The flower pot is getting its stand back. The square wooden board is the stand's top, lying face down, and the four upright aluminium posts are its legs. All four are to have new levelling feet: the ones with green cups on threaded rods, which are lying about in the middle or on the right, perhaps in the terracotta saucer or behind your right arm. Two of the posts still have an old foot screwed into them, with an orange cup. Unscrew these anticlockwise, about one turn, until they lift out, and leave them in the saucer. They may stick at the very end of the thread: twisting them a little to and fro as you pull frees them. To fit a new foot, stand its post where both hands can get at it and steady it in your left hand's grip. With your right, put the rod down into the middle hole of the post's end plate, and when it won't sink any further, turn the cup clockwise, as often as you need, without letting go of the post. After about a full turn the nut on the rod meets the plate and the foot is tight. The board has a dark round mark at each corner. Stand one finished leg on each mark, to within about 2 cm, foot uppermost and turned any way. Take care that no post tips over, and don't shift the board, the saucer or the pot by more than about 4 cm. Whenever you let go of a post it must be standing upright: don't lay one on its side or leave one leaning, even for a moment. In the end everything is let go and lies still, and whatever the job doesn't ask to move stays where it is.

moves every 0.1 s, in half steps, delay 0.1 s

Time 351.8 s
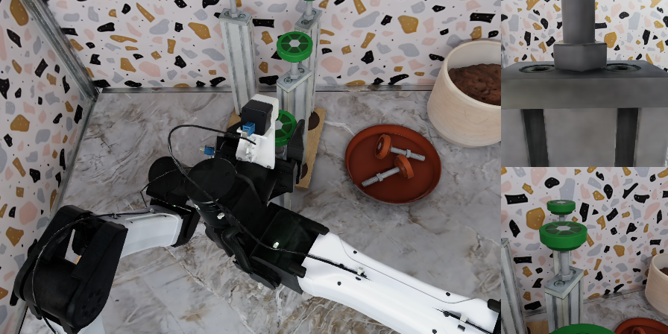C559 R502620341537504593593499463057 L503652336599484501501500400061

R498504486502506501500
R498504486502506501500
R497504488
R496504489
R496504492 L499500504
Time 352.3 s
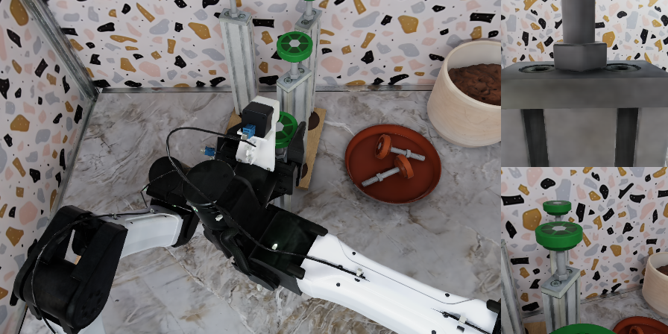C559 R502620340539504592592500461057 L504652336599484500500501400061

R495504496 L500500507
R494504498 L500502507
R494504498 L498500509
R494504498 L498500509
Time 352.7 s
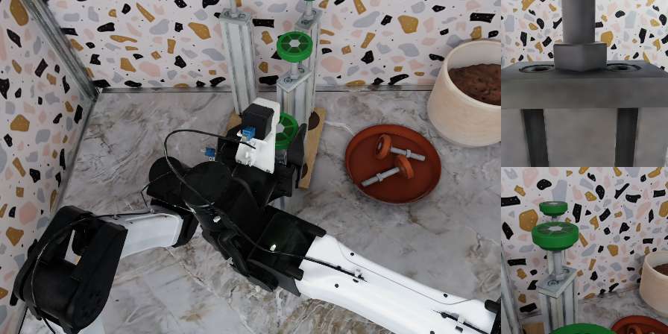C559 R502620340540503591591500460057 L504652335599484499499501400061

R494504498 L500500507
R496504499 L500502507
R494504501 L500502507
R494504501 L500500507
R496504499 L500500507
R496504499 L500500507
R496504499498498499530 L500500507
R496504499498498499530 L500500507
R502500504498500499519
R524488515 L499502492
